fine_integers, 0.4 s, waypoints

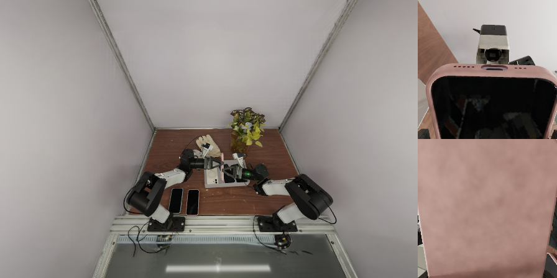R 227 -14 208, 14 99 7, 47 -1 -88, 74. L 259 5 226, -1 -100 -2, -47 -1 88, 94. Camera -132 59 893, 65 1 -76, 0 -100 -1
22743,-1355,20826,-15004,-2629,-5022,7437,25906,458,22638,15541,-3980,3699,9399

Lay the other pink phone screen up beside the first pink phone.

22752,-1350,20791,-15003,-2631,-5022,5637,26135,350,22762,15517,-4107,3827,9440
